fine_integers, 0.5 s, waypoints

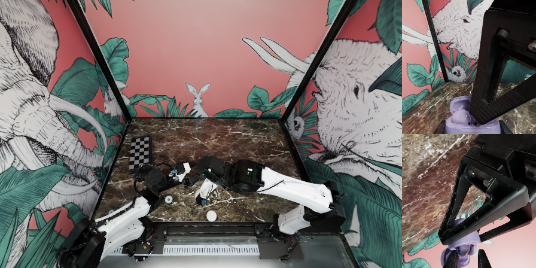R 181 35 287, 58 38 -72, 14 82 55, 19. L 197 52 258, 34 -93 13, -91 -36 -18, 49. Camera -126 53 887, 63 -1 -77, 0 -100 0
18070,3515,28658,4132,24592,6834,1854,19725,5168,25824,12918,-10964,16734,4904

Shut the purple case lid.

20675,-2606,27666,6319,24218,14501,442,19720,5086,24821,13260,-11040,16399,3820
